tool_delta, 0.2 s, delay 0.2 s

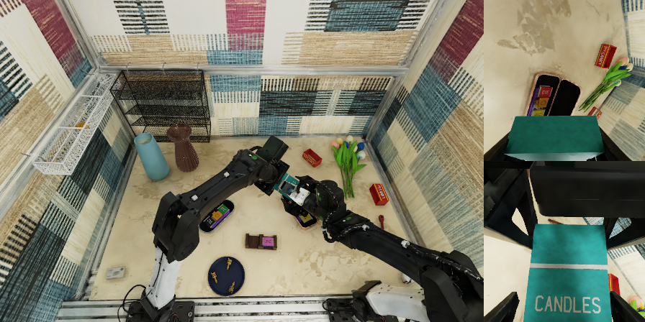R 166 714 454, -46 44 77, 54 -55 64, 89. L 117 698 489, 39 83 39, 55 -55 63, 69. Camera 875, -1 77 63, 100 1 0

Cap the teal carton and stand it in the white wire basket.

R497501469499498500501 L508497496501504500494
